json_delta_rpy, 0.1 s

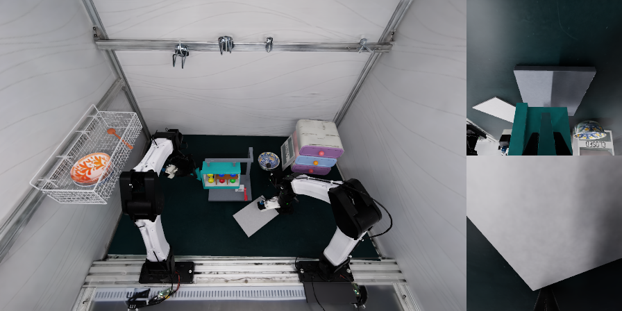R 249 -173 13, -3 0 -100, 100 9 -3, 0. L 364 228 145, -1 -42 -91, 100 0 -2, 10. Camera -125 64 865, 64 -2 -76, -1 -100 1

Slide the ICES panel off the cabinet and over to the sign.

{"right": {"position": {"x": 0.4, "y": -1.1, "z": 3.1}}, "left": {"grip": 0.10}}
